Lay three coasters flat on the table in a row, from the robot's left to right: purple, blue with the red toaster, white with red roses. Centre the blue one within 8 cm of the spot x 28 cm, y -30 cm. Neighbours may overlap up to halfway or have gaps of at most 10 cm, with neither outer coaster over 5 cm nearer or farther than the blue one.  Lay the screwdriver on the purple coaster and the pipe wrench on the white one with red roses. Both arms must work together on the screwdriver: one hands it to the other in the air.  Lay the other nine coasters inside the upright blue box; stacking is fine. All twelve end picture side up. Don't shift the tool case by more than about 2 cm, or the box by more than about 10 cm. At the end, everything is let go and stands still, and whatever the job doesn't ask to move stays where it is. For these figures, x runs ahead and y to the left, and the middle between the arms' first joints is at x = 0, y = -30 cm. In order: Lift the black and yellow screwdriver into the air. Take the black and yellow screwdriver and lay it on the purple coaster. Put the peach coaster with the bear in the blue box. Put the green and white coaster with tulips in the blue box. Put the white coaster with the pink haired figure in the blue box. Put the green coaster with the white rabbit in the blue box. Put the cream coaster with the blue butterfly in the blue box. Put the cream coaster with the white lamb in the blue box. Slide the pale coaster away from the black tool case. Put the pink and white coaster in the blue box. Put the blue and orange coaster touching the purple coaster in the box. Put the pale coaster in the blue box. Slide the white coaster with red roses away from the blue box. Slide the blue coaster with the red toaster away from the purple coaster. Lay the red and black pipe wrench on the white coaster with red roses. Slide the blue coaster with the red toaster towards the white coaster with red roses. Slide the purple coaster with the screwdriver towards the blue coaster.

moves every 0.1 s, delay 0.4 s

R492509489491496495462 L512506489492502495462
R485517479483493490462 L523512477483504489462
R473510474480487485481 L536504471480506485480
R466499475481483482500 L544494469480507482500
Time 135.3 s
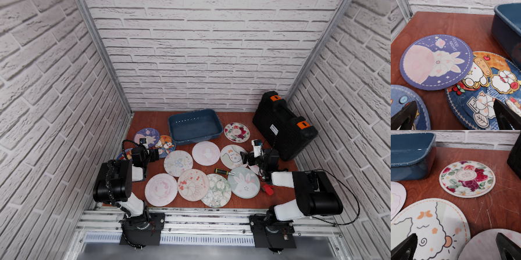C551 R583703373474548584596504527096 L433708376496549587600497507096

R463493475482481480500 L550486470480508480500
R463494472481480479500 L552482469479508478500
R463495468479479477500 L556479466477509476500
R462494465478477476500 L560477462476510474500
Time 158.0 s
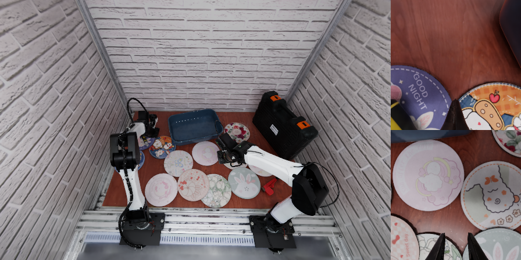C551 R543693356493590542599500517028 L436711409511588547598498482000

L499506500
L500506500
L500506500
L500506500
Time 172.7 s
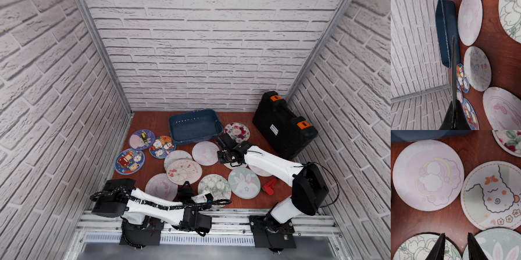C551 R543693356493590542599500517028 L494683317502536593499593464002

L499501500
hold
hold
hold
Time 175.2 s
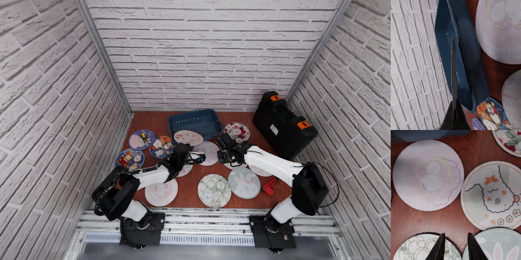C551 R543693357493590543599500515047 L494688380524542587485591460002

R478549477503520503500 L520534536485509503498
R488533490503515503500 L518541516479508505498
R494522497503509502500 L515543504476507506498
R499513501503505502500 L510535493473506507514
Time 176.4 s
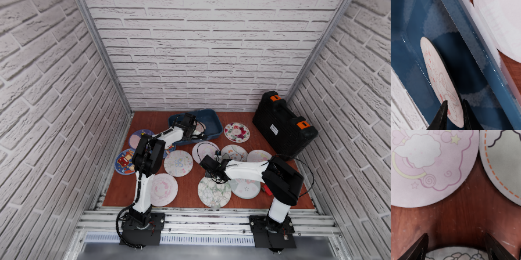C551 R533718346503590544599502489069 L497703407517581557468559426023

R505508497500500497500 L512478499504504492500
R505508496 L513489500502504493500
R505508496499500497500 L513493500501504493500
R505508496499500497500 L513493500501504493500
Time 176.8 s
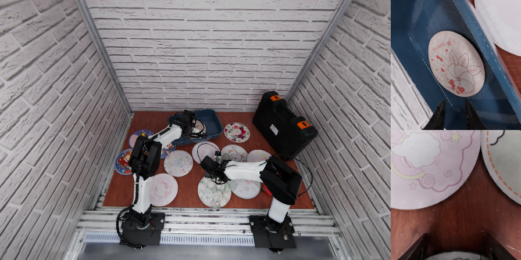C551 R532719346503589545599503489069 L496694405518579559469561428026

R505508495499500497500 L513493500501504493500
R505508495499500497500 L512493501501504494500
R505508495499500497500 L510493501502503495500
R505507495498500498500 L507494501502502496500
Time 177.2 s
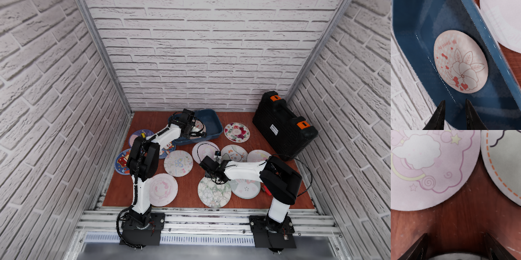C551 R532719347503589546599503489069 L496694405519578559469562428026

R505508495498500498500 L504495501502501497500
R505507495497500498500 L501496501
R505507495497500498500 L500496501
R505507495497500498500 L500497501
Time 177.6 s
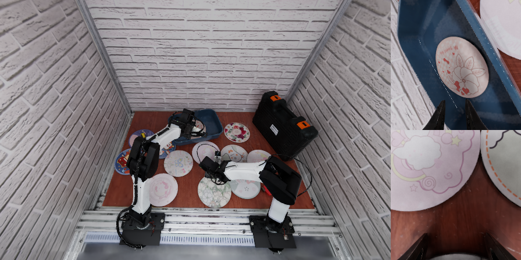C551 R532719347503588547599502489069 L498693404524577559469563429026

R504507494497500498500
R504507494497500498500
R504507495497500498500
R509511485494500496500 L491499489496499504540
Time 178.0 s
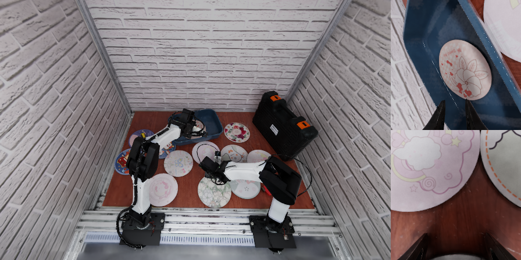C551 R532719347504588548599502489069 L499692405526576560470565430026

R513514476490500494500 L482497479493499507540
R512513473491500495500 L466494461489499511525
R510512471491500496500 L453494447486499514505
R509511470492501496500 L442501437484498517500
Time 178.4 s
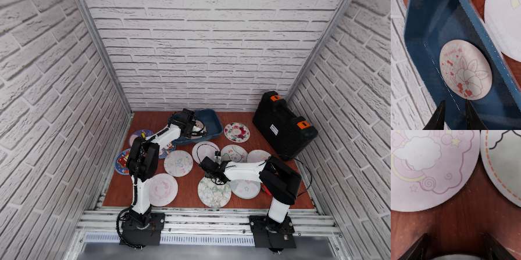C551 R532719347504588548599502489069 L499692404526576559470565430045

R509510468491501497500 L438507433483499518500
R508505473492500497500 L437513430481499519500
R507499477492500498500 L437515429480500519500
R509493480491500497500 L438513430481500519500
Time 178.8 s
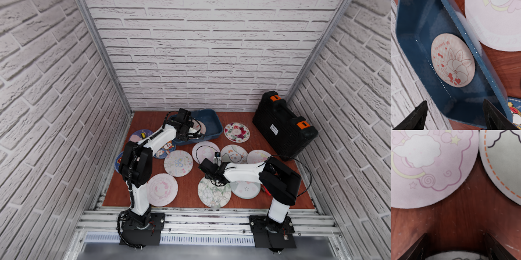C551 R533719345505587550599500489069 L489686392519582553467556424070

R511488481491499496500 L439511430481501519500
R509475485493498496500 L441512434483501518500
R505463490495498497500 L443515438484501518500
R496463489498490497460 L446529443485501517500
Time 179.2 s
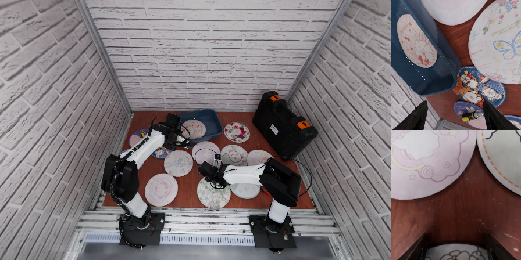C551 R533719342506587548599500487069 L470687372505591541463540416070

R489467486499481496460 L449540448486502516500
R486475470498465488477 L451550450486502516500
R484477459496454482500 L452551454487502515500
R482476455498447478500 L460548461489502512500
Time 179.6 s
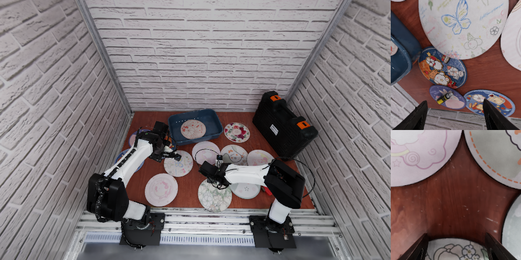C551 R536715338510590542599494489050 L454688355492594533461527412070

R482473457500445477500 L466546467491502510500
R481474462507447474500 L479536479493503507500
R481476466514449471500 L488527488495503505500
R480482466520451470500 L494518496496503504500
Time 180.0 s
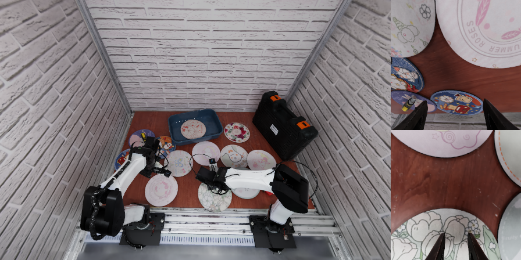C551 R531712326507591541594480528028 L439705338480596520461511409070

R480490466523453468500 L495517496495502503500
R483499467522458470500 L495517493494502503500
R481502468520461474500 L495517491493502503500
R486503478514473482500 L495515490493502503500
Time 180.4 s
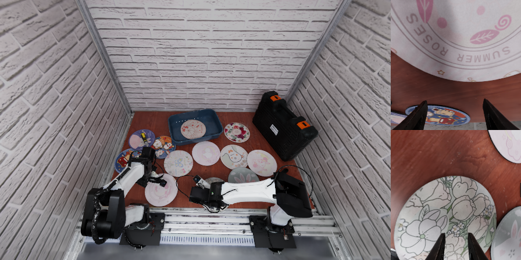C551 R523709311504586551558456569028 L435714334477596518460508409070

R489502486510482488500 L495514489493502503500
R492496496506491495500 L495512488493502503500
R494492501504495498500 L495511487492501503500
R494489502503497500500 L495509488492501503500
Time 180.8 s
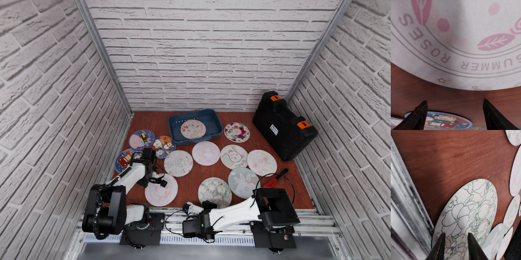C551 R518715297502575566509434575028 L435717334477596518460507409070

R494489502503498501500 L495508488492501503500
R494489502503498501500 L495507488492501503500
R494489502503498501500 L495507488492501503500
R494489501502498501500 L496507488492501502500
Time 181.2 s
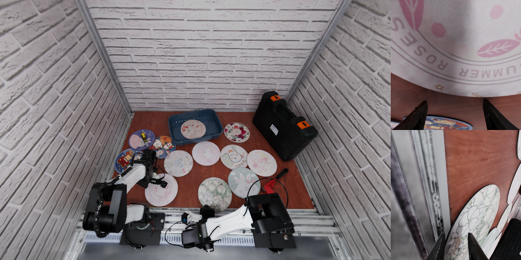C551 R518717296503573568501432573028 L435719334477596518459507409070

R494490501 L496506489493501502500
R497492501 L497505490494501501500
R499494500 L498505490494501501500
R501495500 L498505490495501501500
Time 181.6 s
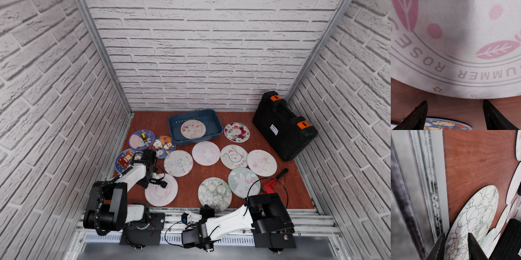C551 R518716296502573569501431573028 L434719334476596517459506409070

R500496500 L499504491495500500500
R499497499 L500504491496500500500
R499497499 L500504492496500500500
R499498499 L501504492497500499500
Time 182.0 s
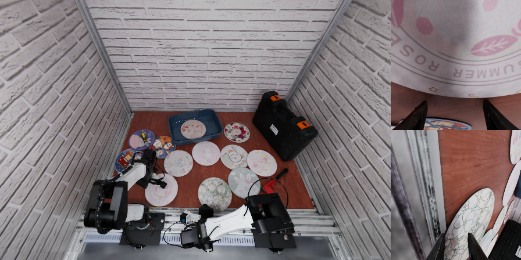C551 R517715297501572570500430572028 L434719334474595515458503409070

L501504492497500499500
L501504493497500499500
L501504493497500499500
L501504493497500499500
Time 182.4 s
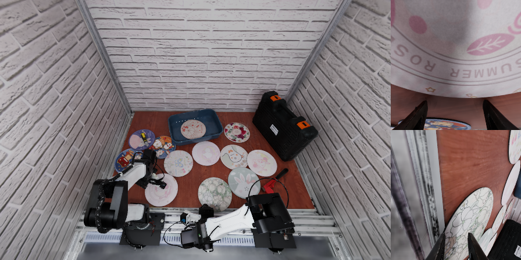C551 R517714297501572570500430572028 L433720333474595515458502409070

R489500501501500501500 L501504493497500499500
R479499503502500502500 L501504493497500499500
R478508501 L501504493497500499500
R486523501502500500500 L501504493497500499500
R501532504 L501504493497500499500
R507531506 L501504493497500499500
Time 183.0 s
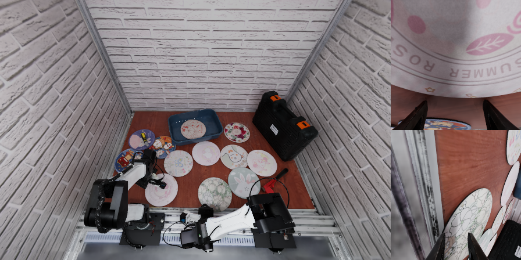C551 R513712296498572569502431572028 L433720333474595515458502409070

R523526506 L501504493497500499500
R536523506 L501504493497500499500
R543517506 L501504493497500499500
R541513503498502501500 L501504493497499499500
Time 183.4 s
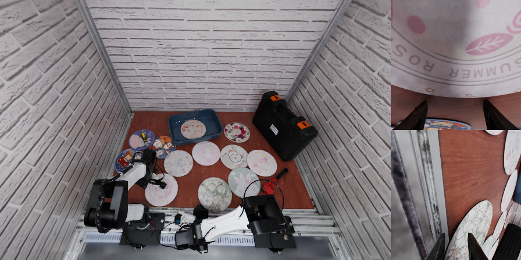C551 R510716296497571570503430571028 L433720333474595515458502409070

R537512503497502501500 L501504493497499499500
R535511505497502500500 L501504493497499499500
R527507503499502498491 L501504493497500499500
R519503501501503497491 L501503493497500499500
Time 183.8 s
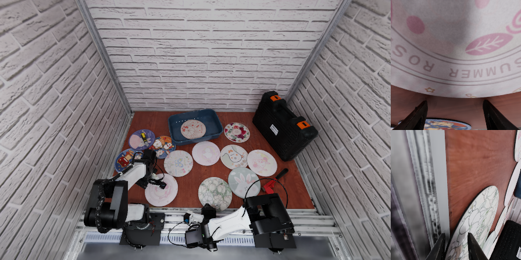C551 R523720299499569573500427569027 L433720333474595514458502409070

R515490501507502496477 L501504493497499499500
R516478503512502495481 L501504493497499499500
R514465506517501494487 L501504493497499499500
R513459508519502495490 L501504493497500499500
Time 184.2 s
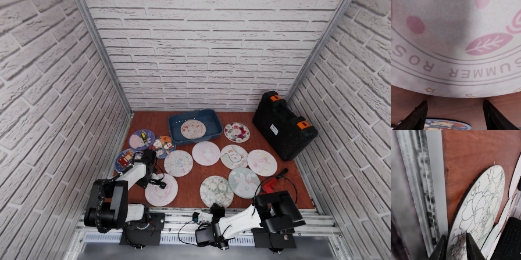C551 R530720299499570572500428570019 L433720333474595514458502409070

R510453510519501496492 L501504493497500499500
R508448513520501497494 L501504493497499499500
R504445522518500499500 L501504493497499499500
R501444530517500500500 L501503493497499499500
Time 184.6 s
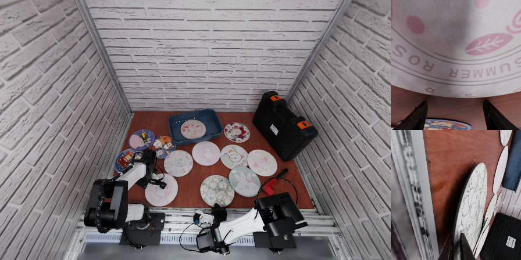C551 R531711300499558582498418558007 L433720333474595514458502409070

R502448539515501501500 L501503493497500499500
R502451545514502500500 L501504493497500499500
R504464538510501497500 L501504493497499499500
R504476528506501497499 L501504493497499499500
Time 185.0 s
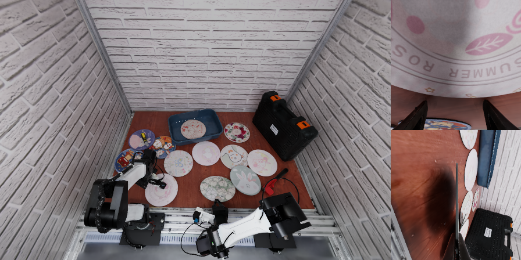C551 R530695303497544590499410544002 L433720333474595514458502409070

R502489515504500497499 L501504493497499499500
R500497508503499497499 L501504493497500499500
R500501505503499497499 L501503493497500499500
R500501505 L501504493497499499500
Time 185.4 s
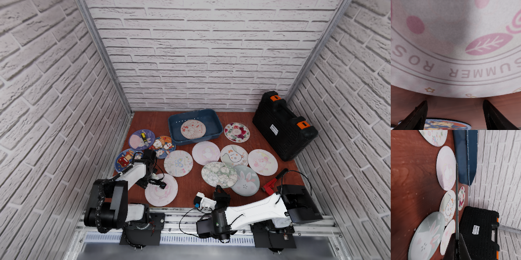C551 R532682315500537593503407537002 L433720333474595514458502409070

R501501505 L501504493497499499500
R502501505 L501504493497499499500
R502501504 L501504493497500499500
R502501502 L501504493497500499500
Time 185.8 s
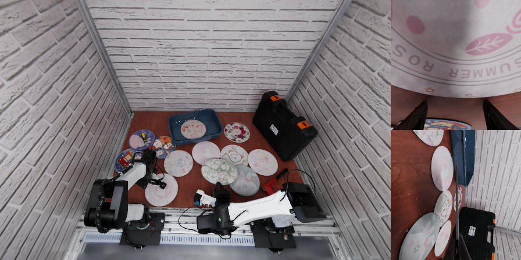C551 R531681316499536593500407536002 L433720333474595514458502409070

L501504493497499499500
L501504493497499499500
L501504493497499499500
L501504493497500499500
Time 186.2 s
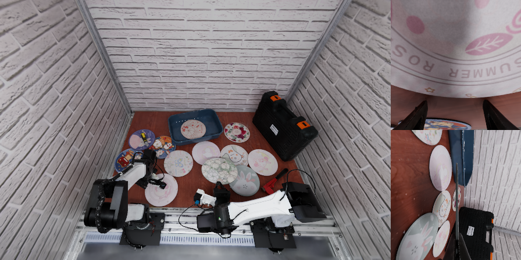C551 R531681317500534594500406534002 L433720333474595514458502409070

R490499507500498504499 L506505486495499498500
R480497515501494507499 L511507479492499496500
R479493521501492507499 L514507477492498496500
R477488523501490507499 L516506476493497497500
R476485523502489505499 L517506474494493497500
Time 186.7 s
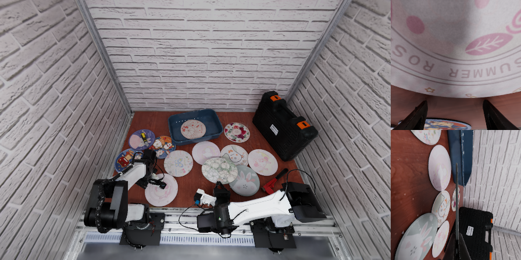C551 R531682317500534594500406534002 L433720333474595514458502409070

R475486524502487504499 L517505471495489497500
R474488524501485503499 L518505469495486496500
R472488523500483504499 L519505467495483495500
R466485525501479505499 L522505468495482495500
